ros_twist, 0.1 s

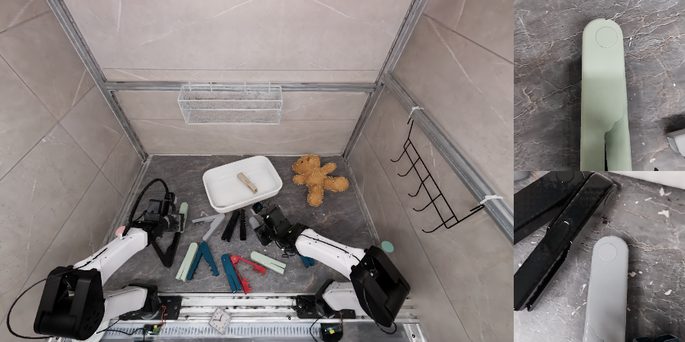R 260 -85 82, 50 37 -78, 60 -80 0, 46. L 305 278 67, 56 0 -83, -1 -100 -1, 57. Camera -114 -56 884, 65 -1 -76, -1 -100 1

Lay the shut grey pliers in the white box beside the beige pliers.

right_twist: {linear: {x: 0.046, y: 0.029, z: -0.117}, angular: {x: -0.01, y: 0.02, z: 0.01}}
right_gripper: {position: 0.047}
left_twist: {linear: {x: 0.000, y: 0.000, z: 0.000}, angular: {x: 0.00, y: 0.00, z: 0.00}}
left_gripper: {position: 0.056}
